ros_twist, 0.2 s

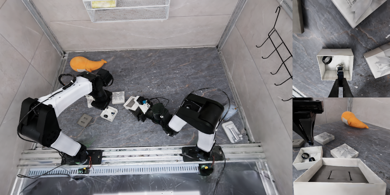R 248 33 79, 57 79 -22, 81 -58 0, 69. L 248 189 82, -1 0 -100, 90 -43 -1, 8. Camera -122 -36 829, 49 1 -87, -3 -100 -2

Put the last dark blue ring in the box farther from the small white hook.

right_twist: {linear: {x: 0.000, y: 0.000, z: 0.000}, angular: {x: 0.00, y: 0.00, z: 0.00}}
right_gripper: {position: 0.064}
left_twist: {linear: {x: 0.002, y: 0.001, z: 0.001}, angular: {x: 0.01, y: -0.01, z: 0.02}}
left_gripper: {position: 0.001}
